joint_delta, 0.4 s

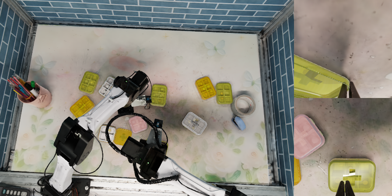R joints 63 96 68 -57 19 72, 191 -52 85, 32 -7 -94, -18 -98 2, 2. L joints -34 134 108 -73 -8 44, 349 92 19, -5 21 -98, -98 -20 1, 5. Camera 174 -27 948, 23 1 -97, 5 -100 0

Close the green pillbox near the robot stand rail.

R503481511473504502500 L550439448546672552496
